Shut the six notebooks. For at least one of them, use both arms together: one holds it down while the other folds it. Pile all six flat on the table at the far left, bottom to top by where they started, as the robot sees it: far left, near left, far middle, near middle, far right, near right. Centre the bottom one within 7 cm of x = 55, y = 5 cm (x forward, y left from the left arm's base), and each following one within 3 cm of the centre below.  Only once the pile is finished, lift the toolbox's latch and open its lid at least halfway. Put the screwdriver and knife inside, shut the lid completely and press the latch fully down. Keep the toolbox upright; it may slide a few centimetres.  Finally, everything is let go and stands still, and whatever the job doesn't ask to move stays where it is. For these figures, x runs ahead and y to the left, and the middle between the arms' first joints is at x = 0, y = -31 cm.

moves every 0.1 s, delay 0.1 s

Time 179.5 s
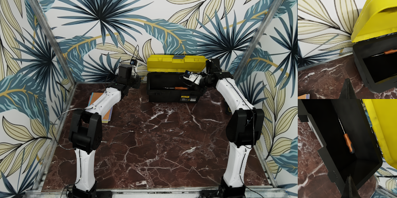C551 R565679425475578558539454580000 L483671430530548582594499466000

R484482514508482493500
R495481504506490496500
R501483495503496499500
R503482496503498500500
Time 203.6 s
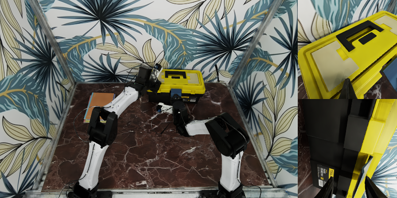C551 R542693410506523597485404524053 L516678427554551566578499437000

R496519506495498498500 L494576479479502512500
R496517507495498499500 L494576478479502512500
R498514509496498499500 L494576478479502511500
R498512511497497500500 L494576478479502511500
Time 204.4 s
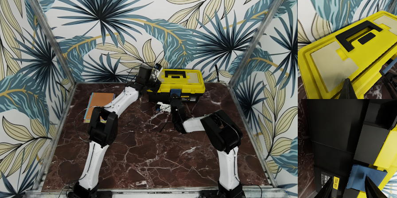C551 R541699415506526596484405527053 L516678428554551567578499437000

R498504489497498500500 L500539487489503506500
R498504475495498500500 L506502497499503500500
R504496457495498500515 L491487497499499500500
R511483445497498501515 L476473497498495500500
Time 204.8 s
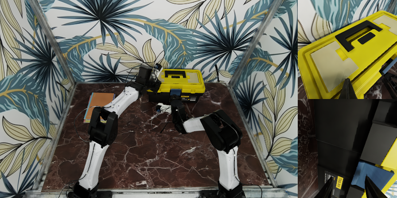C551 R541701415506528596483406528053 L516678428554551567578500437000

R514465447503500511517 L459471487498495500515
R516458455507502521510 L445469477499495500515
R517465468507504529508 L441473463501496500540
R515473476508504534500 L449477455503498499530
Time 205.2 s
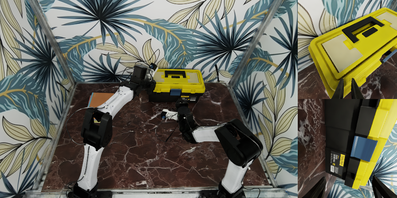C551 R547695399504530595486406530076 L509676424552554566579498439014

R510480486507503532500 L469482458504501498531
R508484491507503529500 L482483466505503498517
R503486495506501521500 L492484484506503498509
R500488496505500515500 L495488494505502498500
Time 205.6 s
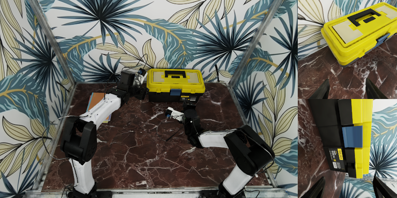C551 R551689393502526597515404525079 L495672408550556567581498442060

R498489496504499510500 L497489501504501499500
R499490496503499507500 L497491501503501499500
R499490496503498506500 L497491500503501499500
R499490496503498505500 L497491500503501499500
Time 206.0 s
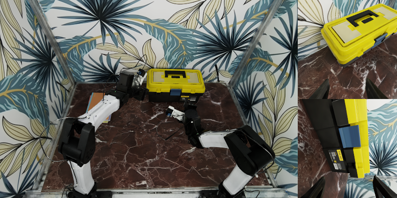C551 R551689393501525597521405524079 L494672408550554567581498441060

R500492496503499504500 L497492500503501499500
R499495498502499503500 L498493500
L499495500
hold
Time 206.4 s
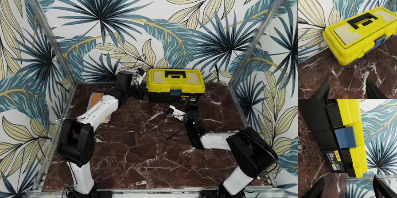C551 R551686393500522597525406522079 L494670408551552568580498441060

hold
hold
hold
hold
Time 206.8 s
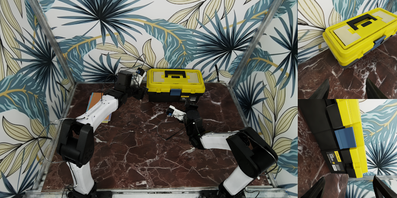C551 R551686392499522597525406522079 L494669408552552568580499440060

hold
hold
hold
hold
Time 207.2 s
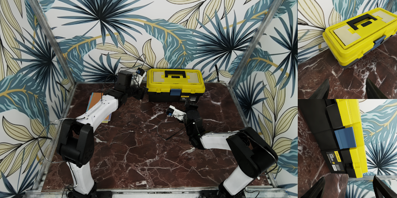C551 R551686392499522597525406522079 L494669408552552568580499440060

hold
hold
hold
hold
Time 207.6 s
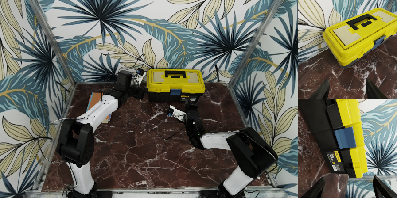C551 R551686392499522597525406522079 L494669408552552568580499440060

hold
hold
hold
hold
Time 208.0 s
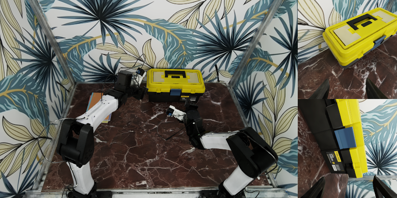C551 R551686392499522597525406522079 L494669408552552568580499440060

done
